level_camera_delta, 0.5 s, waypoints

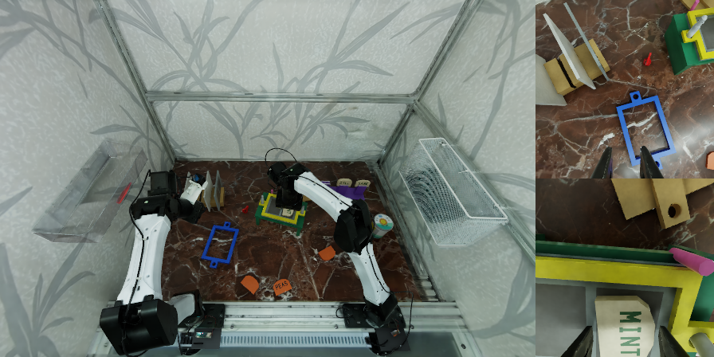R 93 783 490, 5 99 12, 98 -2 -20, 52. L -232 654 405, 25 82 51, 90 0 -44, 22. Camera 886, 1 77 64, 100 -1 0

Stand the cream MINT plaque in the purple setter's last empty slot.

R500493499501501502499 L501501500499500501501
